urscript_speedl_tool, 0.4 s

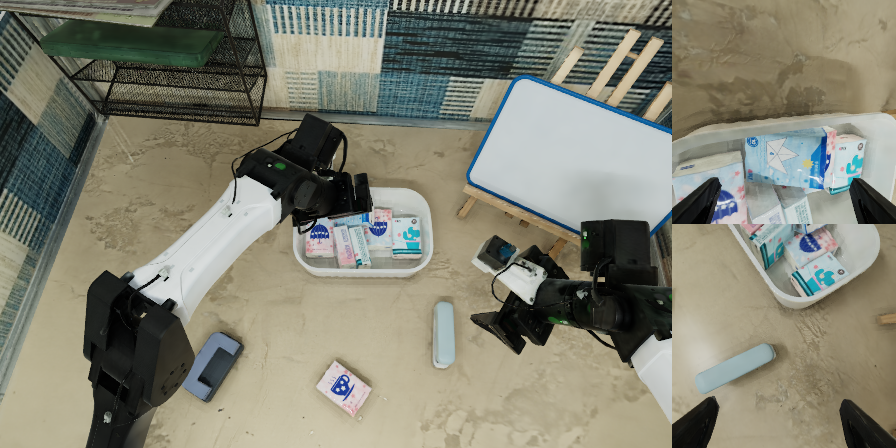R 231 628 178, -47 82 33, 57 0 82, 91. L 8 683 355, 41 87 26, 91 -42 -2, 92. Camera 762, -1 91 42, 100 1 0

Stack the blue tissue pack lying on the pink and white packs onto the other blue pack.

speedl(in_tool([0.000, 0.000, 0.000, 0.00, 0.00, 0.00]), a=5) # right
rq_move(2) # right
speedl(in_tool([-0.005, -0.010, 0.060, 0.00, 0.00, 0.01]), a=5) # left
rq_move(1) # left
